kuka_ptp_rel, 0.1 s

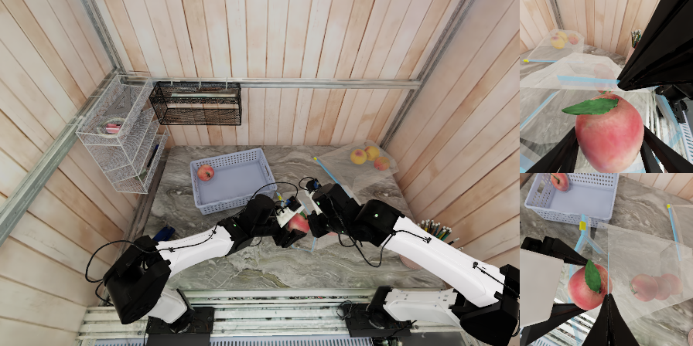R joints 49 70 69 -56 15 19, 234 -105 235, 53 23 -82, 41 -91 1, 1. L joints -49 85 48 7 22 3, 234 -61 184, 25 -86 -45, -93 -34 14, 72. Camera -117 72 882, 63 -2 -77, -2 -100 1

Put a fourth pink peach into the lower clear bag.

R: GRIP(0.0)
L: PTP_REL {A1 -0.31, A2 0.43, A3 0.14, A4 0.20, A5 -0.31, A6 -0.19}
L: GRIP(67.4)
